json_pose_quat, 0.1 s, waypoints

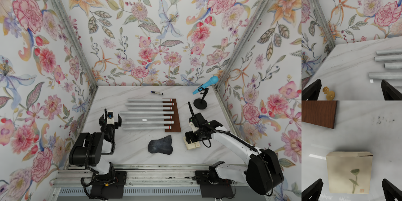R 213 -223 70, 20 4 -98, 21 -98 1, 95. L 358 335 124, 98 16 -12, 13 -97 -21, 95. Camera -133 63 887, 63 0 -77, -1 -100 0
{"right": {"position": [0.213, -0.223, 0.070], "rotation": [0.008, -0.989, -0.108, -0.100], "gripper": 0.095}, "left": {"position": [0.358, 0.335, 0.124], "rotation": [0.125, -0.747, 0.019, -0.653], "gripper": 0.095}}

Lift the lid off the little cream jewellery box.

{"right": {"position": [0.207, -0.220, 0.061], "rotation": [0.010, -0.989, -0.108, -0.105]}}
